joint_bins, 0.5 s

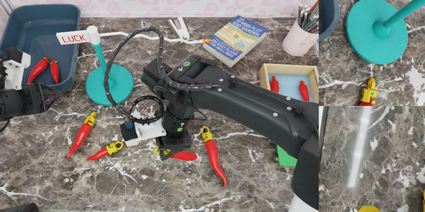R joints 46 109 89 -73 -24 -55, 185 -3 113, -35 25 -90, 93 23 -29, 26. L joints 12 67 50 -38 31 1, 306 282 167, 58 -41 -70, -11 -90 43, 44. Camera -2 3 716, 46 1 -89, 1 -100 0

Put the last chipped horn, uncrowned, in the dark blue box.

101 124 130 135 88 121 0 101 61 72 174 130 91 128
